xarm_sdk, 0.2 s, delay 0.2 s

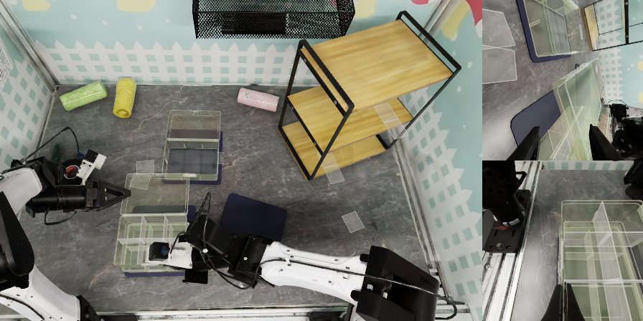R 135 125 112, -1 79 -61, 100 2 1, 1. L 307 261 94, 22 -87 -44, -19 -48 86, 50. Camera -5 -3 863, 47 -5 -88, -2 -100 4
right.set_servo_cartesian([135.1, 125.5, 111.6, 178.8, -52.5, 92.2])
right.set_gripper_position(14)
left.set_servo_cartesian([306.7, 260.6, 94.1, 117.1, -15.9, 6.2])
left.set_gripper_position(454)

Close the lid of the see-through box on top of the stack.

right.set_servo_cartesian([135.1, 125.5, 111.7, 178.8, -52.5, 92.2])
right.set_gripper_position(0)
left.set_servo_cartesian([307.9, 234.9, 97.8, 117.2, -15.9, 6.4])
left.set_gripper_position(455)
